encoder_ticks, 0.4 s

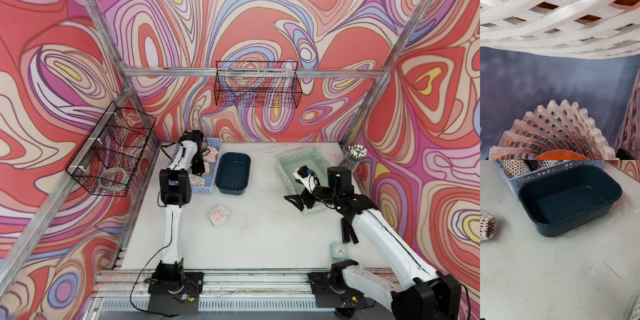R joints 12 62 50 -28 -34 -24, 284 -144 217, 50 69 -53, 80 -60 -2, 91. L joints -4 146 136 -73 -5 -109, 518 288 38, 11 9 -99, 95 27 13, 69. Camera -116 64 882, 64 0 -77, 0 -100 0
2189,2757,2615,1730,1663,1773,91,1999,3713,3594,1214,1987,806,69

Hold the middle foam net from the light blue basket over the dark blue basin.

2189,2757,2615,1730,1663,1773,91,2026,3544,3385,1360,2099,817,64
